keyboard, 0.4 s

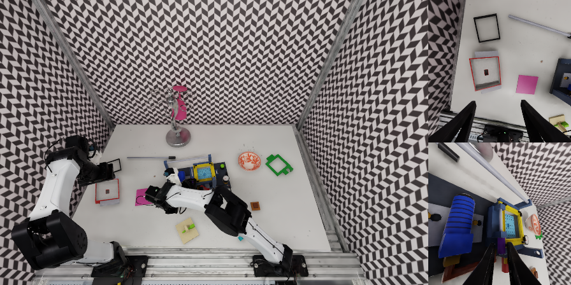R -107 805 424, 37 50 78, 70 -70 12, 22. L -461 713 393, -6 97 24, 96 0 27, 72. Camera 880, -1 77 63, 100 1 0

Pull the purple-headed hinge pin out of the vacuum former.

R> x1 L> x1
